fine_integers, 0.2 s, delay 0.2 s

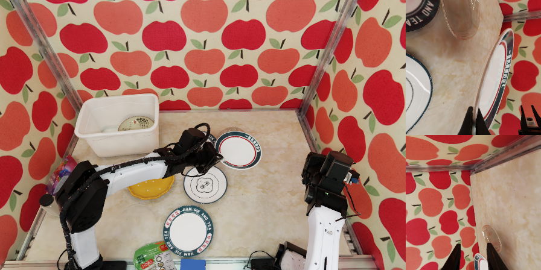R 288 -413 220, 86 -22 -46, -45 11 -89, 32. L 345 -114 153, 40 -71 -57, 23 -53 82, 5. Camera -140 -54 858, 64 0 -76, -1 -100 -1
28786,-41255,22016,-13812,17735,-10796,3216,34482,-11404,15297,21453,4931,3233,452

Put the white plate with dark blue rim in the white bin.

28795,-41254,22024,-13822,17746,-10780,3278,35395,-5968,17222,21667,4746,2877,0
